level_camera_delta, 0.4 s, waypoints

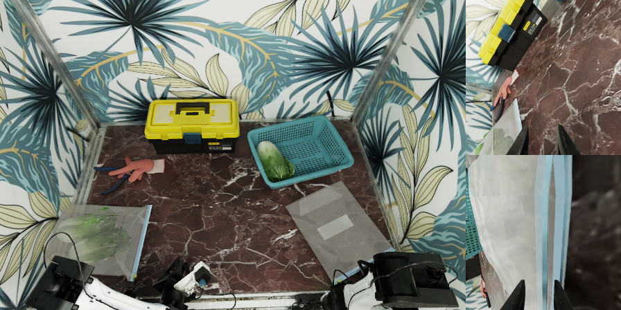R 424 970 218, -22 66 72, 28 75 -60, 28. L -141 849 199, 8 40 91, 61 70 -36, 27. Camera 996, 0 83 56, 100 -1 0

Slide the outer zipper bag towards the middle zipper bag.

R501500502500500499472 L500500500500500500501
